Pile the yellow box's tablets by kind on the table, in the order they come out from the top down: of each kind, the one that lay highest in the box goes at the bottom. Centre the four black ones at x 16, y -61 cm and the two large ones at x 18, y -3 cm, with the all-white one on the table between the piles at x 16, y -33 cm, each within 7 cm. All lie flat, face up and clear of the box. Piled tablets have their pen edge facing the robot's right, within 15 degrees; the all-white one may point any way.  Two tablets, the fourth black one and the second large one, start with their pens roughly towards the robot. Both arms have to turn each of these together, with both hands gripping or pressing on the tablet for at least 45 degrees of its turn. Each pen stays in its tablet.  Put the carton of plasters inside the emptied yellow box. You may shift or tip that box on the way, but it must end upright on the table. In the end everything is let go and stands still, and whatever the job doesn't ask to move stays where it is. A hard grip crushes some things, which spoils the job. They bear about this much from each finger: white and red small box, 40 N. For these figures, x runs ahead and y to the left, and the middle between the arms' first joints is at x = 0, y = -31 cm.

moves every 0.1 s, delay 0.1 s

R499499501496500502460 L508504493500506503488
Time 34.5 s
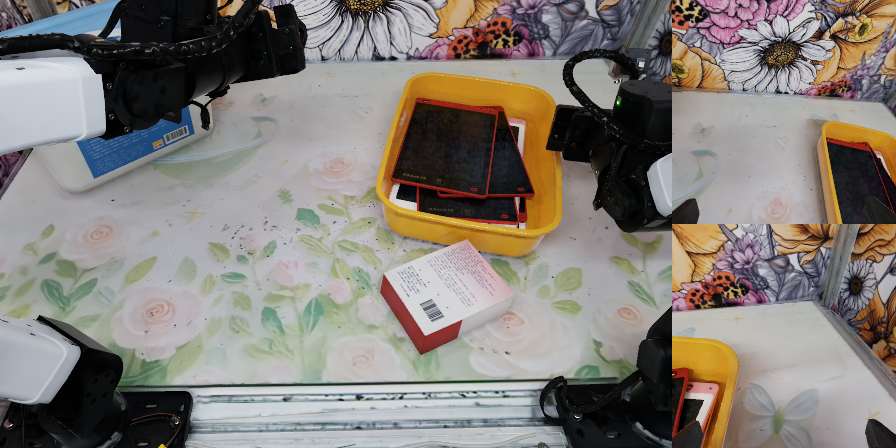C548 R598610398526523594596494474093 L483576389532533589593472477093

R497498501491499504460 L516509486499511506488
R496495503487499505465 L523514480499516509493
R495489505487499507486 L527516475499520511500
R494494503484499508493 L528516472499522513500
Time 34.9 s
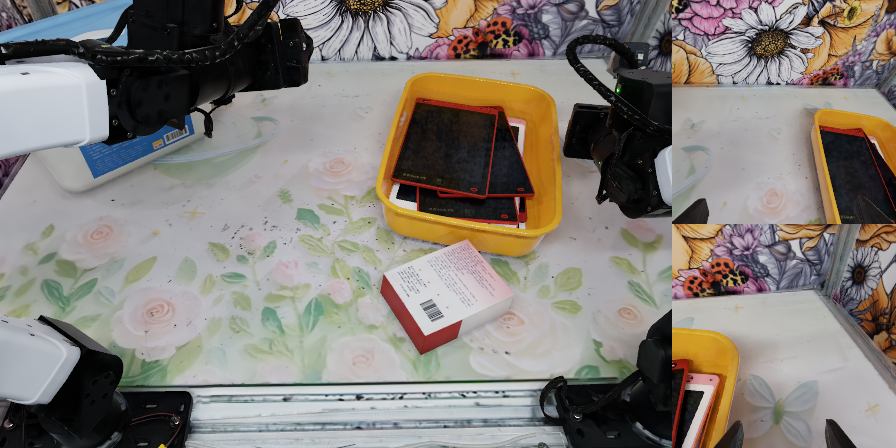C548 R598608399525531592597494475040 L488580385539537584592477467082

R494502500480499509500 L529515470500524513500
R494505497478499510500 L531515467500525514500
R493503497477499510500 L531516466500526514500
R494501495477499510500 L531518466500526514500
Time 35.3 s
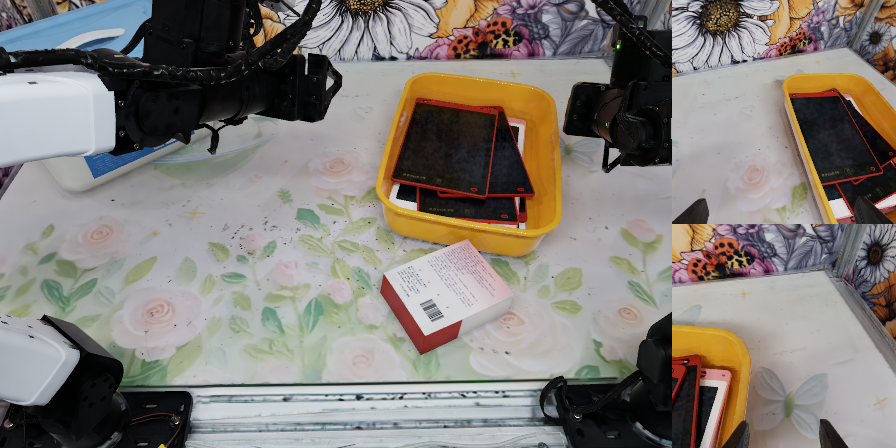C548 R595608401521549585597497478040 L497585377553544573584487447082

R495500495477500510500 L531518467499526515500
R496504493477500510500 L532520467499526515500
R495509493475500510500 L532520468499527515500
R495512491474500510500 L532516470500527514500
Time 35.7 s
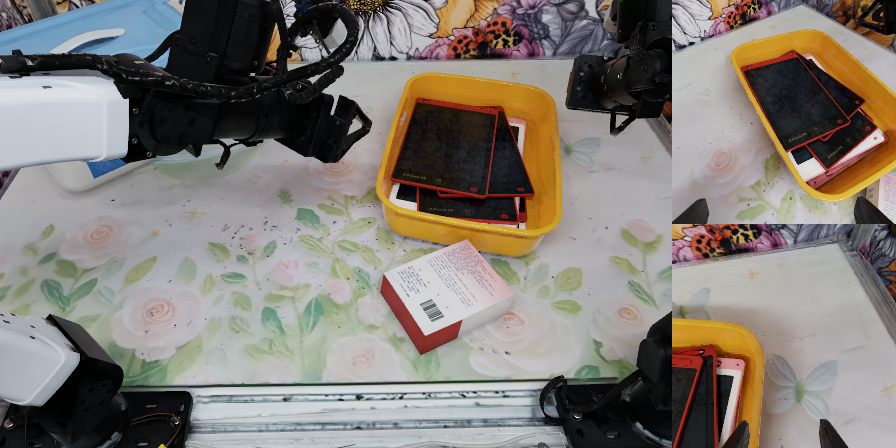C548 R594604402515565575598501479040 L506592367563554556569496428082

R494511491475500510500 L532512470500527513500
R494512491476500510500 L533512470500527513500
R494513490476500510500 L532513469500527513500
R494514491476500510500 L531515468500526513500
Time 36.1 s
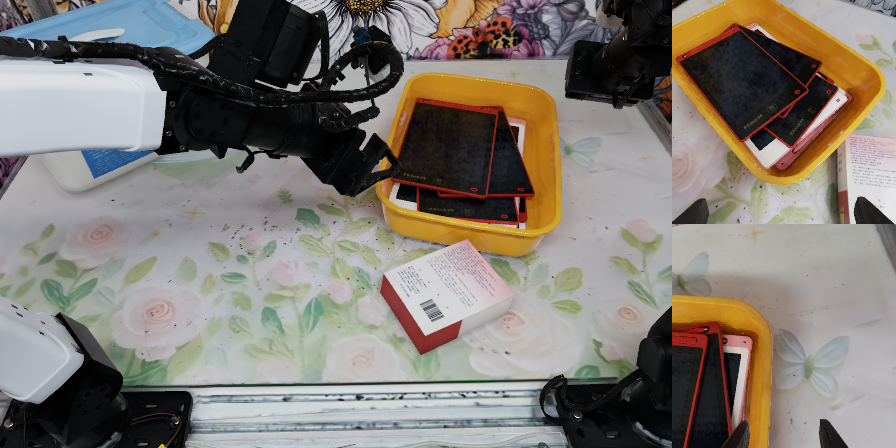C548 R592606403509580559598505480040 L516597358567563539548502412082

R494513490476500510500 L530515468499526513500
R493512490476500510500 L530515468499526513500
R493511489476500510500 L529515469499526513500
R493511489476499510500 L528516468499527513500
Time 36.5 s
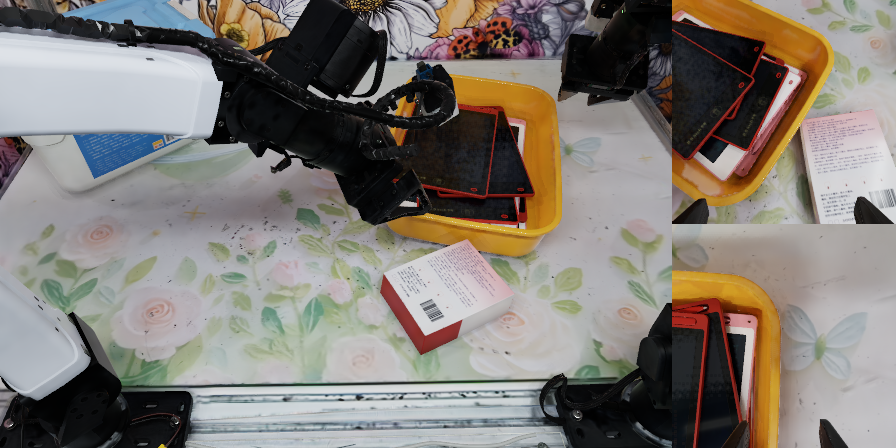C548 R590609404501591542598508480040 L527603349566572521525506403082

R493511488476500510500 L527517467498527514500
R493510487475500510500 L527517466498527514500
R493510486475499509500 L526517466498526514500
R495507484481499507500 L515512474498519510500
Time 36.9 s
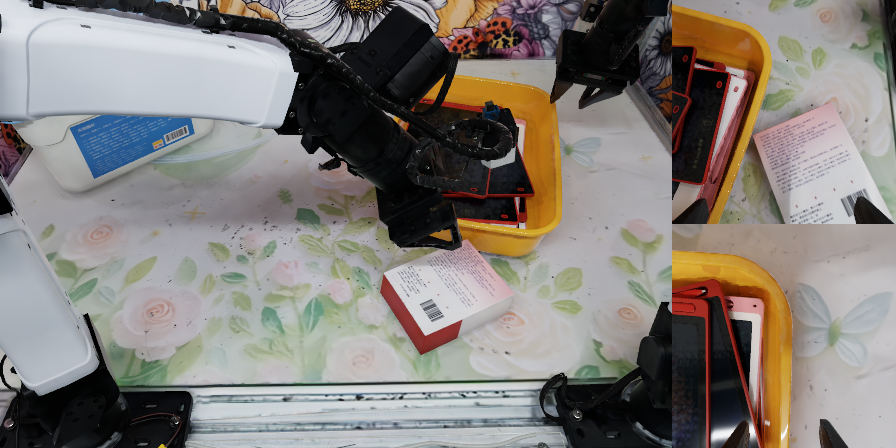C548 R588611406493597524597512478040 L537608341559581504499506400082

R495506483481500507500 L511512476498518510500
R495504483482499507500 L509511478497517510500
R496504488483499506500 L514510479497517509500
R497505487486499505500 L509509481497513507500
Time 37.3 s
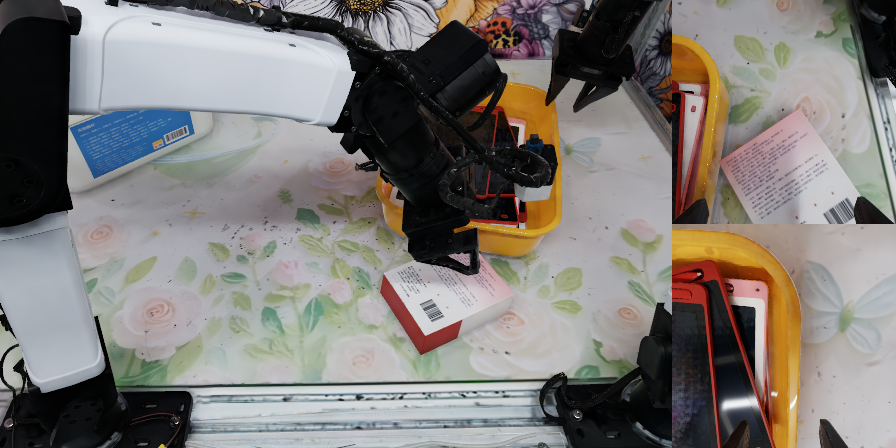C548 R587612406488598513596515477040 L542611336552585495483505402082

R497504484487499504500 L504509482497511507500
R497502486488499504500 L503506484497510506500
R498501489489499504500 L506505486498510505500
R498502490490499504500 L506505486497509505500
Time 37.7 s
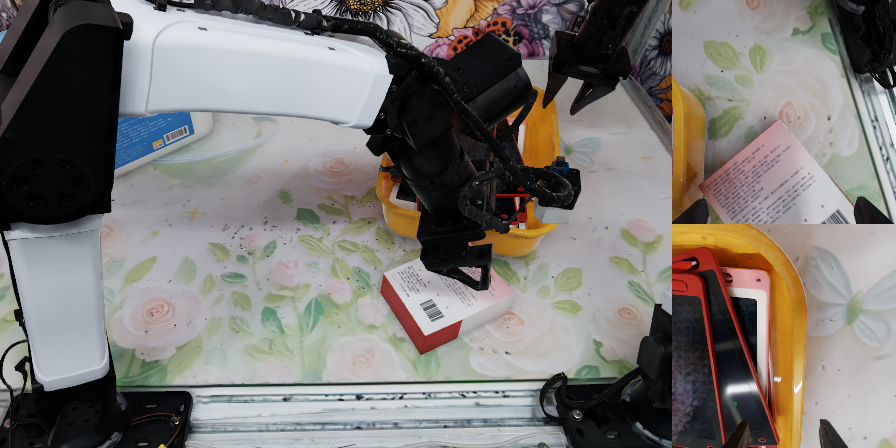C548 R586613405485599505596515476040 L545613333547588490474503404082

R499503488489499504500 L504506486497509505500
R499503488490499504500 L504506487497508505500
R499502489490500504500 L503506487497508505500
R498502488490500503500 L503505487497508505500
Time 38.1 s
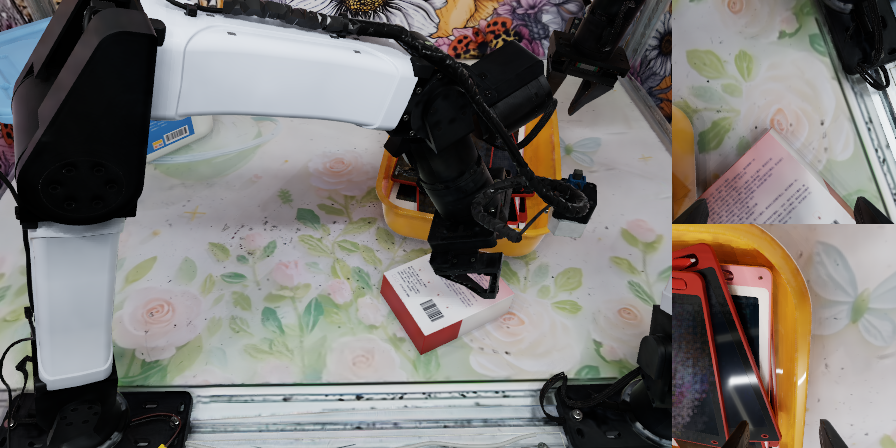C548 R586613405483599500596516476040 L547614331543589487468502405082

R499501489492500503500 L501504489497506504500
R499501488493499502500 L499503491497504503500
R499501488494499502500 L498502492497503502500
R499501489494500502500 L499501493497503502500
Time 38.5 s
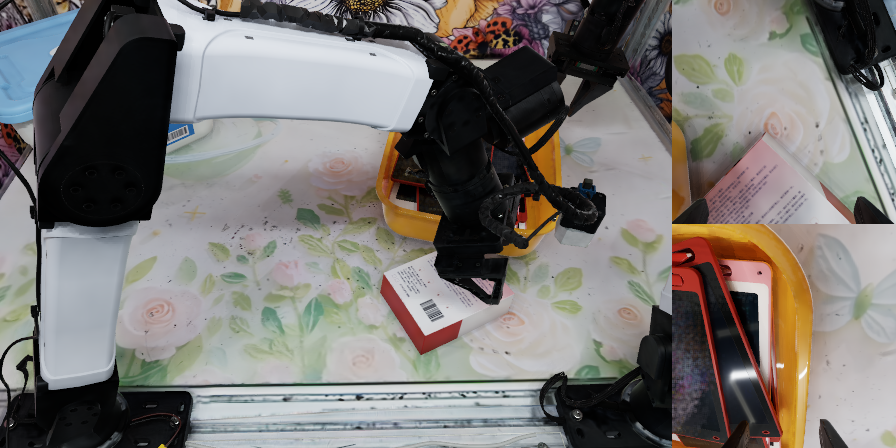C548 R586614404482598497596517476040 L547615330542590486465501406082

R500501492495500502500 L499502493497503502500
R500501494496500501500 L499501493497503502500
R500500497 L499502494498502501500
L499501495
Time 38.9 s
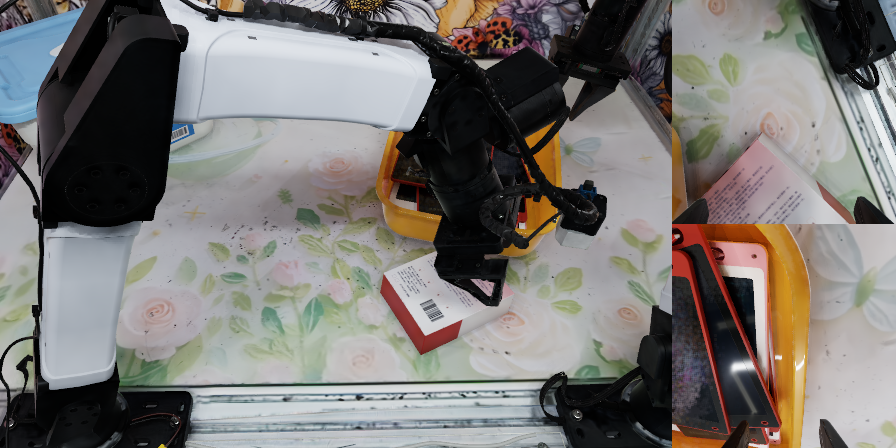C548 R586614402481598493595517475040 L547615329540590484464500407082

L499500497
hold
hold
hold
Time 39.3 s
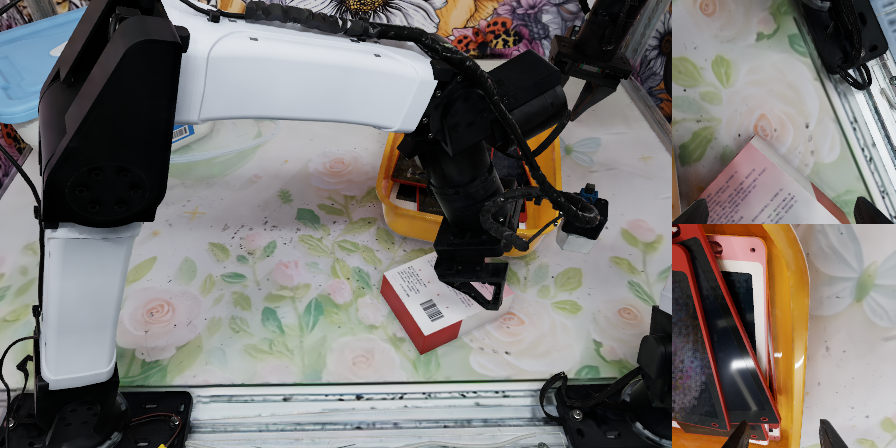C548 R586614402481598493595517475040 L547615328540590483463499407082

hold
R502509501
R505517500
R505517500
R504518500
R502515503
R500516501
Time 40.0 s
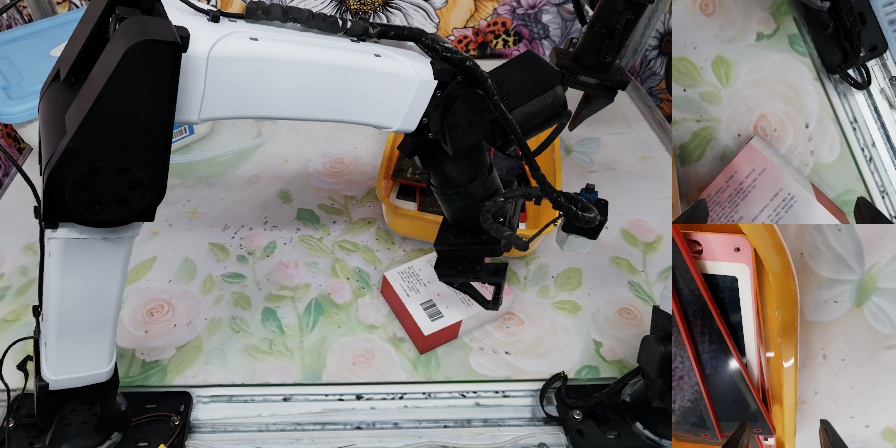C548 R587619401481598491595516475040 L547615328540590483463499407082

R500510501
R500507502503500500500
R499505503504500500500
R499506501503500500500
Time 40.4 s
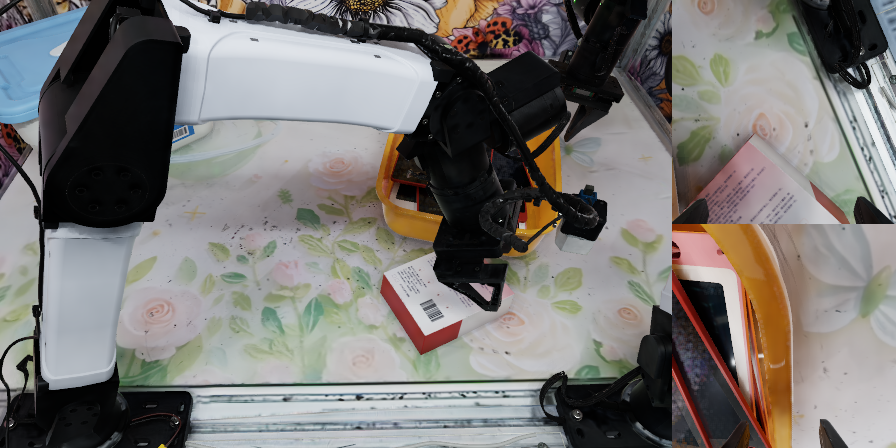C548 R587624401481598491595516475040 L547615328540590483463498407082

R498505501503500500500
R498504501503500500500
R497503501503500500500
R498500501503500500500
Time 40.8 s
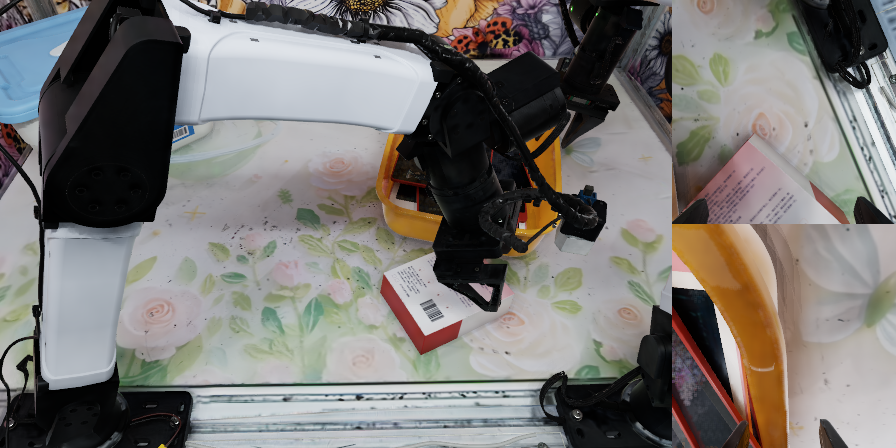C548 R587627401481598490595516475040 L547615328540590483463498407082

R498497501503500500500
R498496501503500500500
R498496500
R498496499
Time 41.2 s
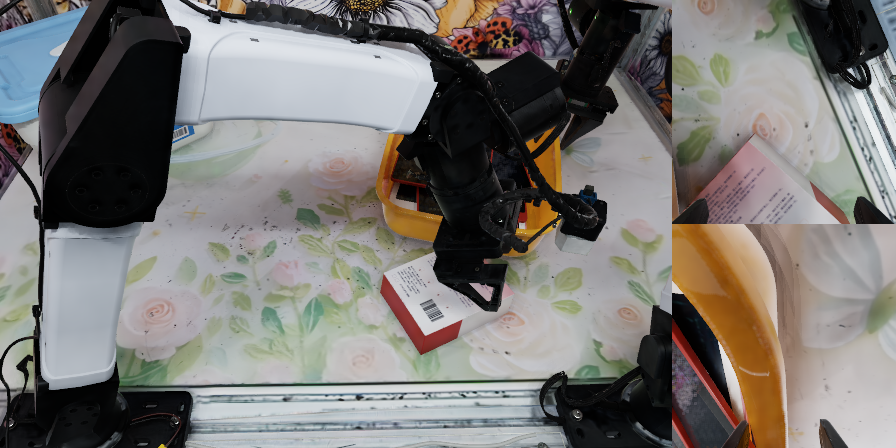C548 R587628402481598491595517475040 L547615328540590483463499407082

R498494499
R499492501
R499491502503501499500
R500493502
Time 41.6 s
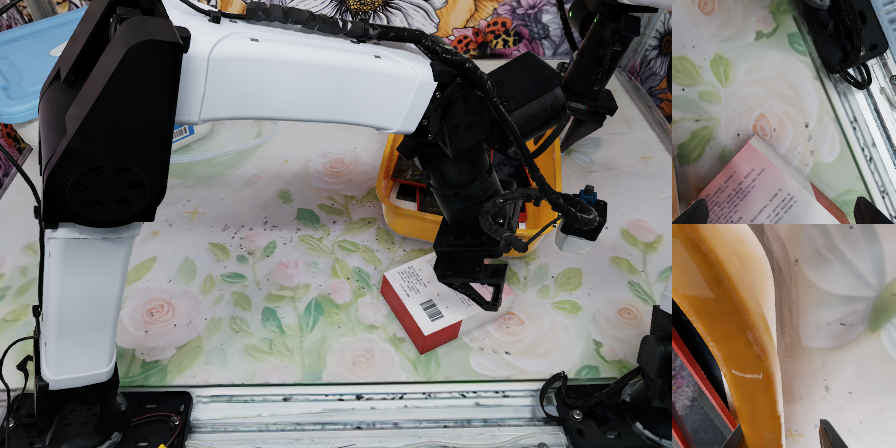C548 R586627401481598493595517475040 L547615328540590483463499407082

R500498500
hold
R500502499
R500502499
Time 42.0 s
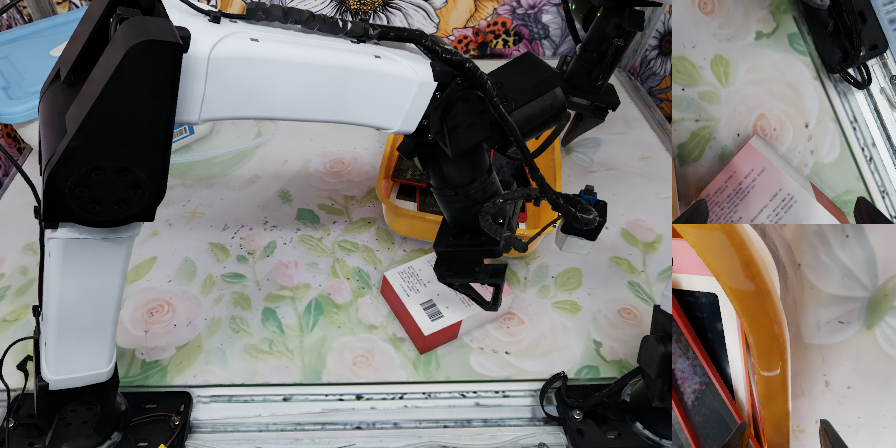C548 R586626402481598494595517475040 L547615328540590483463499407082

R500502499
hold
R500502499
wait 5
R500501500499500500494
R500501500500500500494
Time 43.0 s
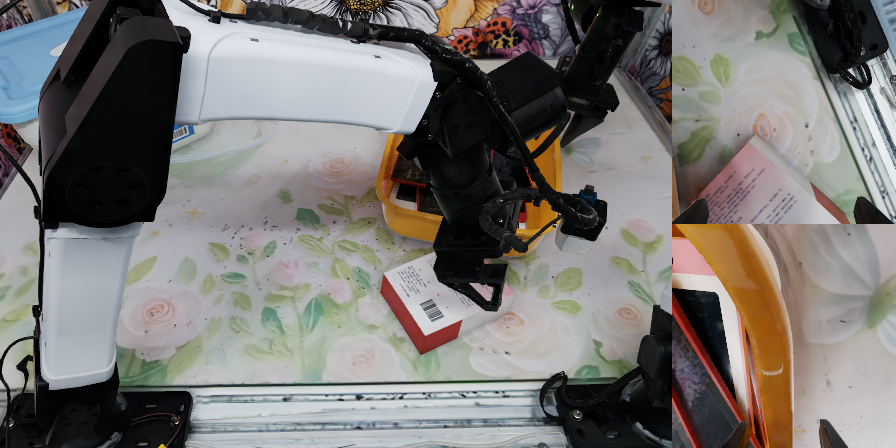C548 R586626402481598494595517474038 L547615328540590483463499407082

R500501500500500500488
R500501500500500500488
R500501500500500500488
R500501500500500500488
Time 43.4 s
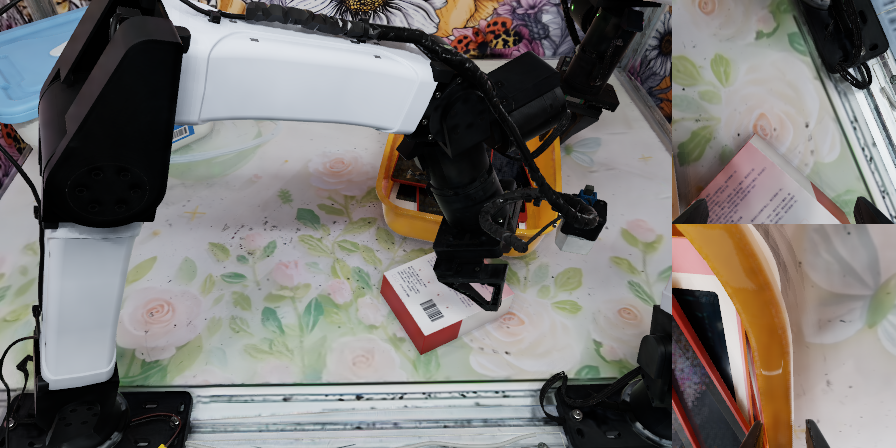C548 R586626401481598494595517474021 L547615328540590483463499407082

R500501500500500500488
R500501500500500500491
R500500500500500500493
R501500500500500500495
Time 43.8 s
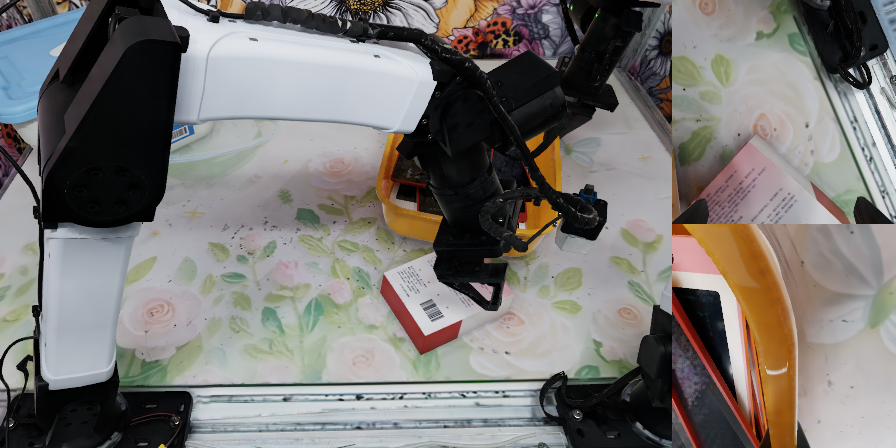C548 R586626401481598494596517476008 L547615328540590483463499407082

R501500500500501500495
R501500500500501500495
R501500500499501500504
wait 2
L501501500
L502501500
R500500501500502500500 L507503501
R500500501500504500500 L512506501
R498500502500508500500 L518508502
R497500503500513500500 L524512502
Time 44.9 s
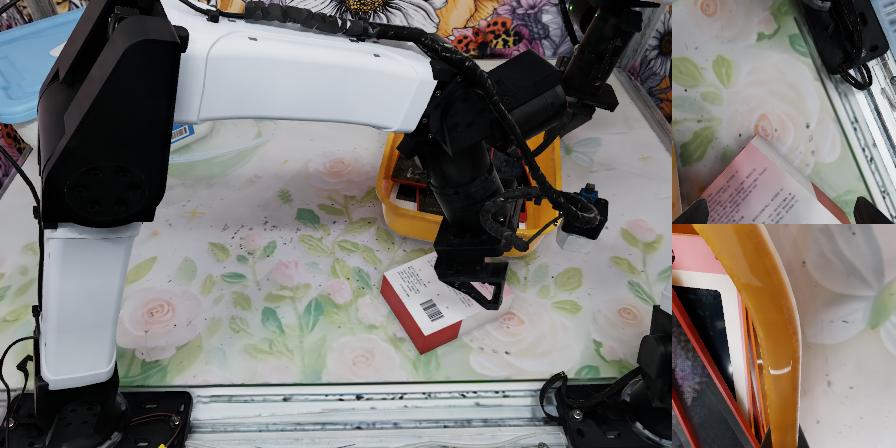C548 R586626401481598494596517476008 L548614328541590484463500407082

R494500501500521500500 L526518502
R492500499500528500500 L525522502498500503500
R489501495501532500500 L522525502498500503500
R487500492501535500500 L519527501498500503500
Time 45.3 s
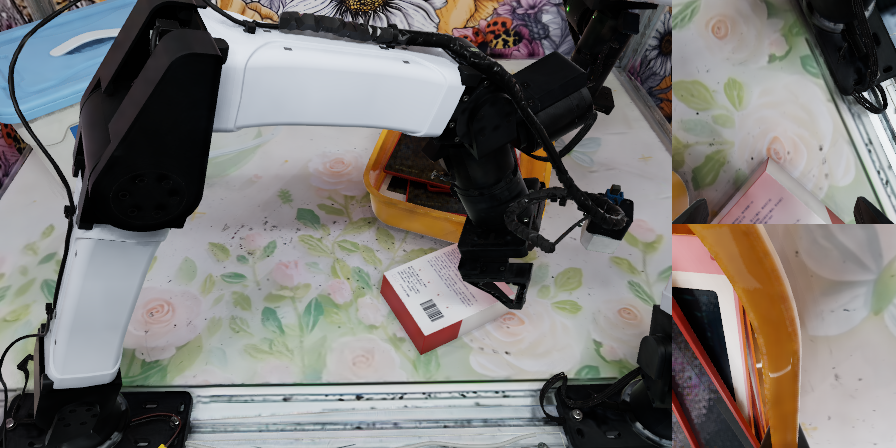C548 R584626400481598495591516461008 L556617329542589484462501408082

R485500488501536500500 L511535499498500503500
R483500486501536501500 L508541499
R482500484501536501500 L505543500
R481500483501536500500 L501547500499499503500
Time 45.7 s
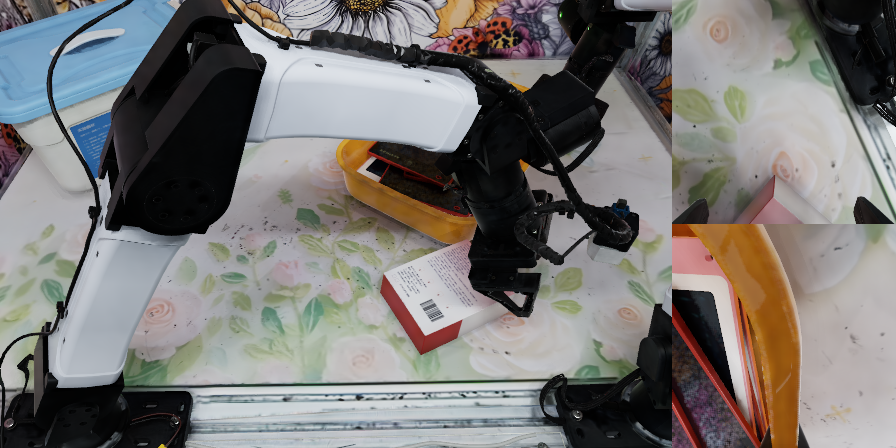C548 R578626395480598501576516437008 L557623329541589483462501408082

R478500482501536500500 L498542502
R477500481501536500500 L495536503
R475500481501535500500 L491526505
R475500481500535500500 L486520505
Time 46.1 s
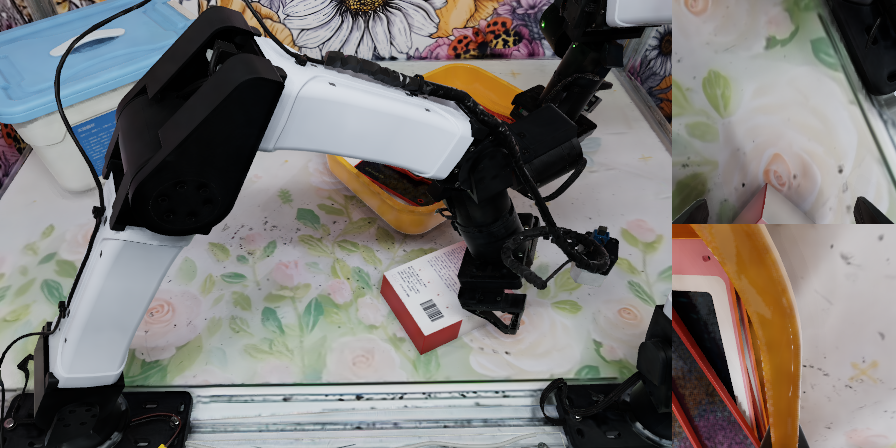C548 R570626388482598507554516418008 L555631329540590483462499408082

R473500482500535500500 L480513506500501502500
R472500483500535500500 L474506507500502502500
R473500483500534500500 L466505506500502505500
R475500485500533501500 L462505505500503506500
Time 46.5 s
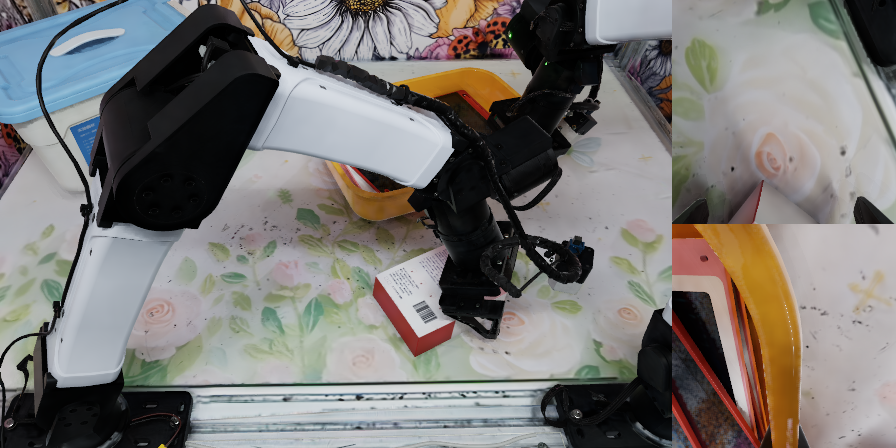C548 R560626383485598512530516406008 L549634330539590484461500408082

R482500488500528501500 L458505505501504506500
R487500491500524500500 L455505506501504507500
R494500494500518500500 L453505509501504507500
R499500495500513500500 L453505511502505508500
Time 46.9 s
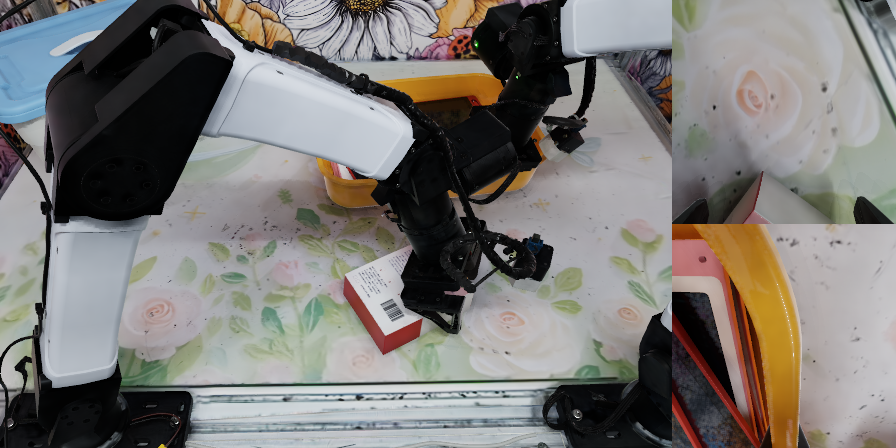C548 R553626380488598515512516402008 L538633332536592484459500409082

R503500496500510500500 L453506513502505508500
R505500496500508500500 L452506513502505509500
R505500496500507500500 L452507514502505509500
R505500496500507500500 L451507514501506509500
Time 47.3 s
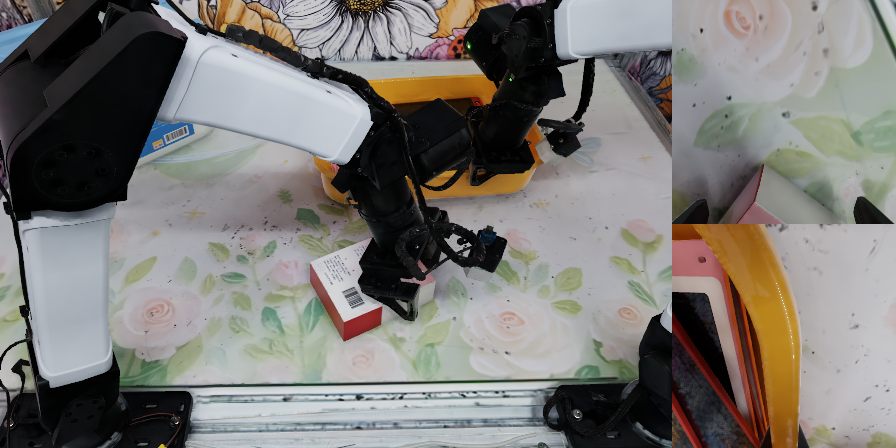C548 R553626380488598515508516402008 L526633337532594486456502410082

R506500497500506500500 L451507515501506509500
R505500497499504499500 L451506516501506509500
R505500498 L452506516501506509500
R504500499 L453506516501506510500
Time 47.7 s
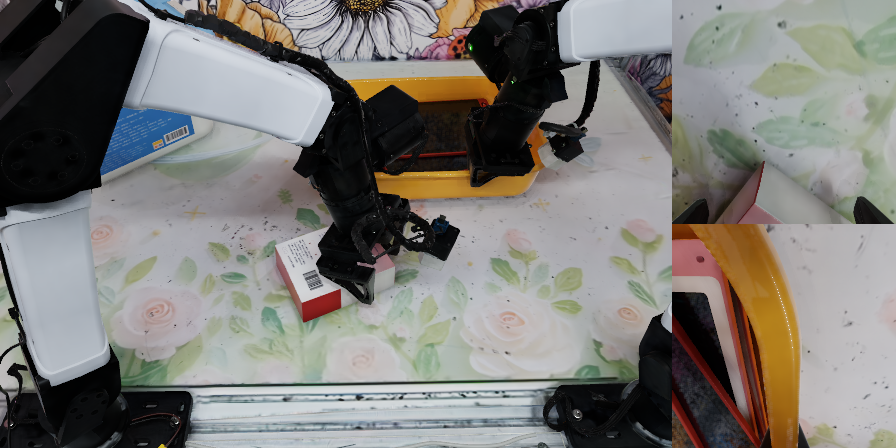C548 R553626380488598516504517401008 L513633343528595488453502412082

R504500499 L453506517501507510500
R504500499 L453506517501507510500
R504500499 L453506517501507510500
R504500499 L454505517500507510500
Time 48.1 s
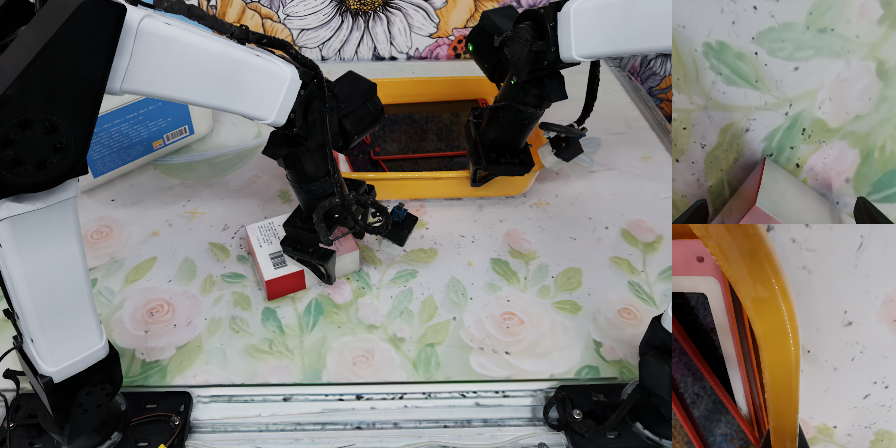C548 R553626380488598516504517401008 L502633351522597491450503413082

R504500499 L455505517500507509500
R504500499 L456504518500507509500
R504500499 L457503520500507509500
R504500499 L458503521500507509500
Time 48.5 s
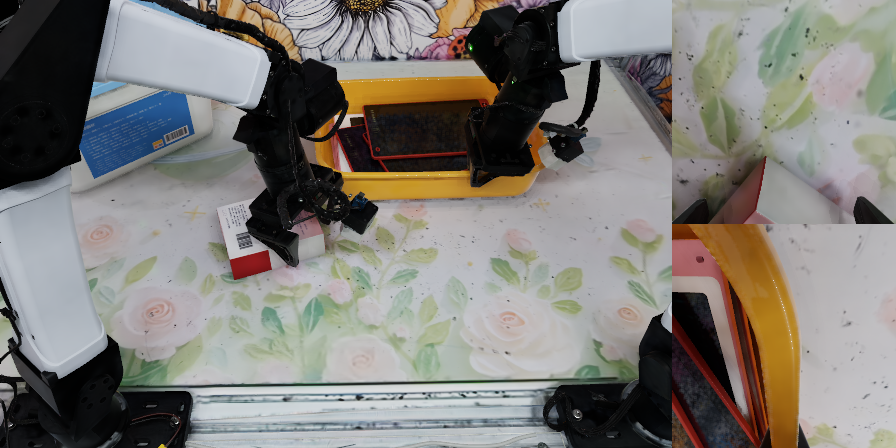C548 R553626380488598516504516401008 L490634358516598493447503415082

R503500499 L461502522500507508500
R503500500 L462503523500507508500
R502500500 L464505522499507508500
R502500500 L465508521498507508500
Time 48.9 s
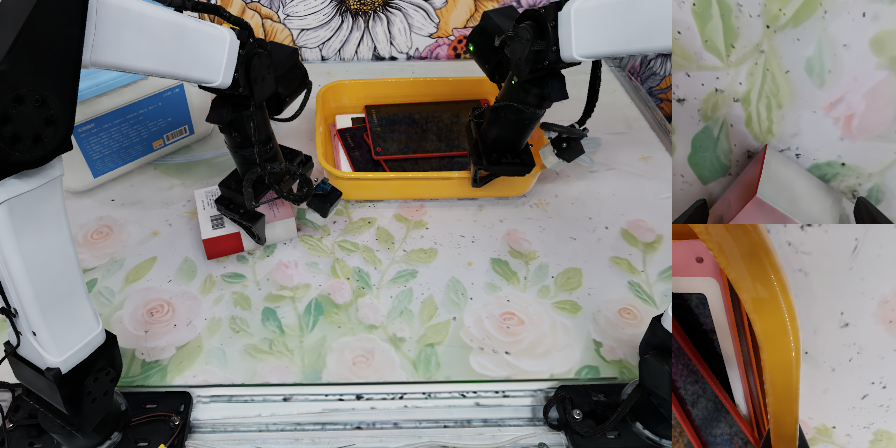C548 R553626379488598515503516401008 L479632367512599498444505417082

R502500500 L468509518497507508500
L470509516497506508500
L473509514496506507500
L475509513496505507500
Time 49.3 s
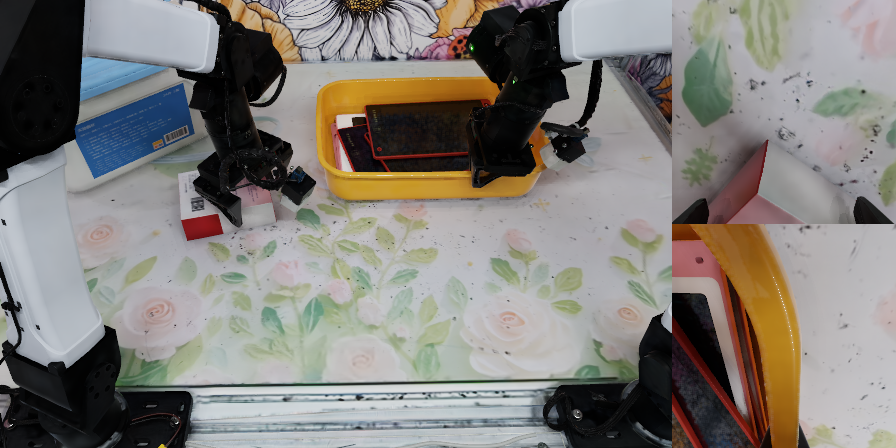C548 R554626379489598515503516401008 L471632375508600501441505420082

L478509510496504506500
L481509507496504506500
L487508502495503505500
L491508499494502504500
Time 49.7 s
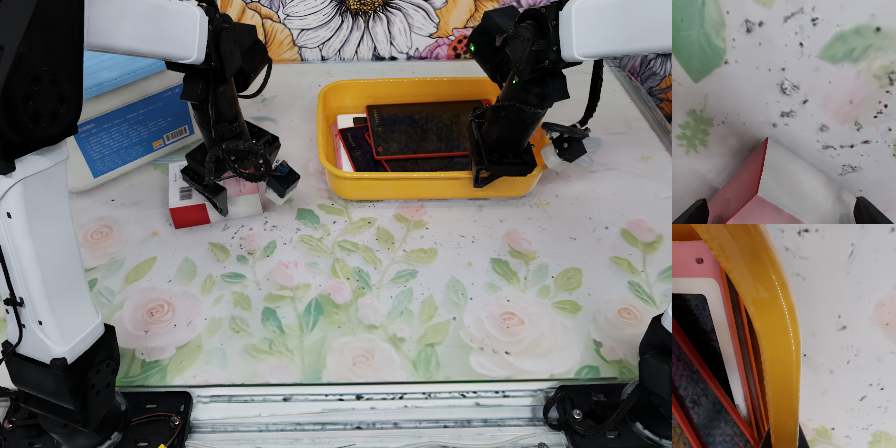C548 R554626379489598515503516401008 L467632379505600502438505422082

L498505493494501503500
L503501489494501503500
L505490487494501503500
L506479487494500502500
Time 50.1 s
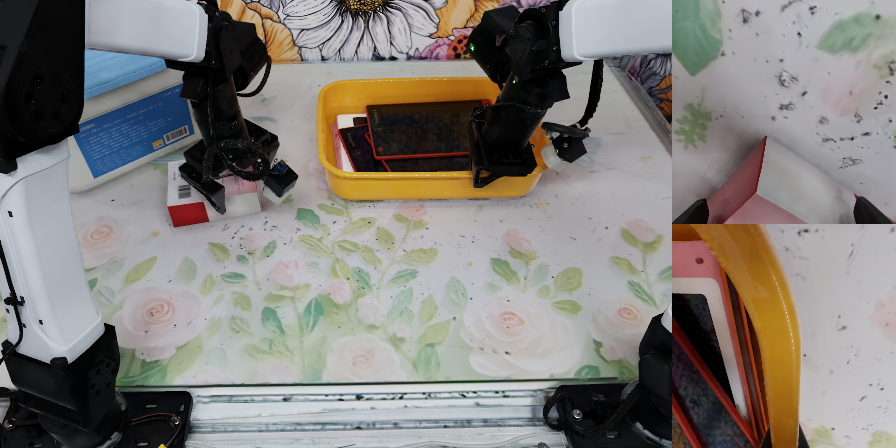C548 R554626379489598515503516401008 L467631378503600501437503422082

L504467489495499502500
L501462490495498502500
L499463489495499502500
L497477487494499502500
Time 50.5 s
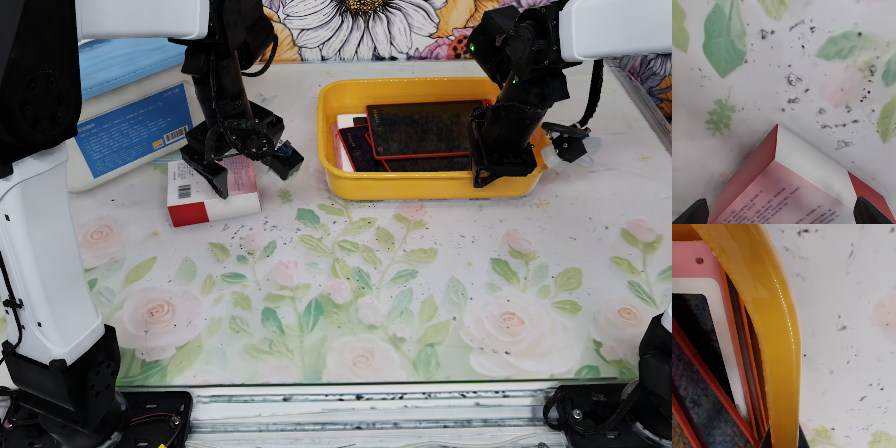C548 R554626379489598515503516401008 L469620379504600503437505423082

L496483486493499502500
L496486487493499502500
L498483490494499502500
L498484492495499502500
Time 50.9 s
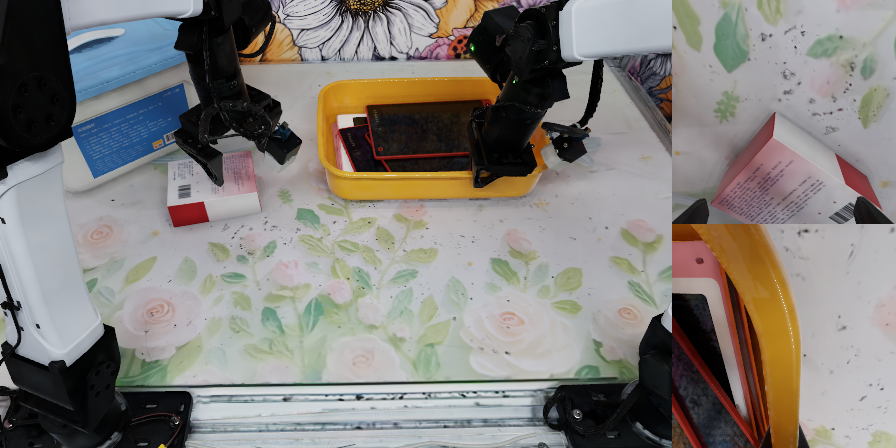C548 R554626379489598515503516401008 L469615378503600501437503423082

L498487491495499502500
L498490490495499502500
L498490490495499502500
L498489492495499502500
